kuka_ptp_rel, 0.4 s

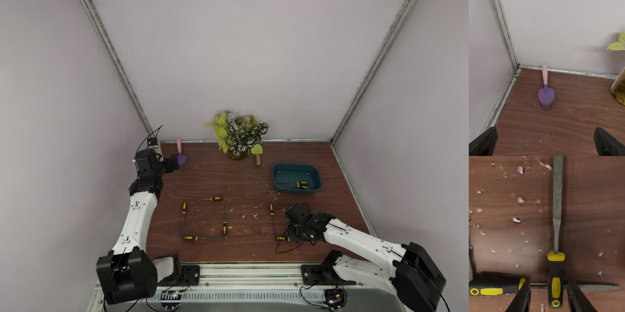R joints 40 63 30 -48 7 40, 149 -207 32, 21 1 -98, 1 -100 -1, 37. L joints 8 71 59 -13 0 0, 400 365 275, 89 13 -44, 14 -99 1, 93. Camera -126 50 897, 65 1 -76, 0 -100 -2

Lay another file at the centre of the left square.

R: PTP_REL {A1 -6.60, A2 2.25, A3 13.51, A4 -11.89, A5 -1.04, A6 -19.30}
R: GRIP(38.1)
